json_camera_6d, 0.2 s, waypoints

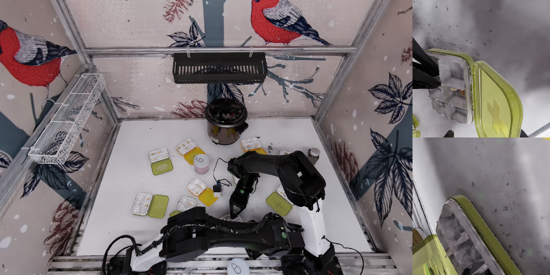R 109 311 847, -33 94 11, 30 -1 95, 10. L 135 354 762, -22 30 93, 45 88 -17, 45. Camera 872, -1 -65 -76
{"right": {"position": [0.109, 0.311, 0.847], "rotation": [-0.896, -0.345, 0.280, 0.300, -0.005, 0.954], "gripper": 0.010}, "left": {"position": [0.135, 0.354, 0.762], "rotation": [0.867, -0.379, 0.323, 0.448, 0.877, -0.174], "gripper": 0.045}}

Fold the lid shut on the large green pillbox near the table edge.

{"right": {"position": [0.114, 0.315, 0.849], "rotation": [-0.907, -0.307, 0.287, 0.309, -0.025, 0.951], "gripper": 0.010}, "left": {"position": [0.143, 0.370, 0.751], "rotation": [0.872, -0.371, 0.319, 0.441, 0.878, -0.184], "gripper": 0.045}}
